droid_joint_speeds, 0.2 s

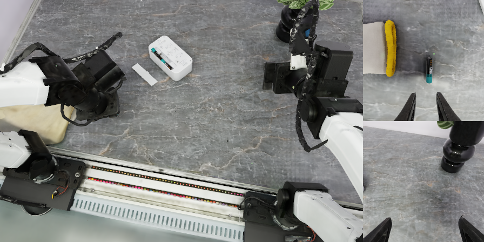R joints 7 61 31 -6 -6 -4, 328 -249 144, 79 20 -58, 24 -97 0, 91. L joints -41 68 34 -42 -8 -60, 175 180 45, 25 -4 -97, 32 -94 12, 26. Camera -104 -73 710, 39 8 -92, 18 -98 -1

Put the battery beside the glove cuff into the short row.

[0.00, 0.00, 0.00, 0.00, 0.00, 0.00, 0.00, 0.01, -0.05, -0.01, 0.00, 0.01, 0.02, 0.71]
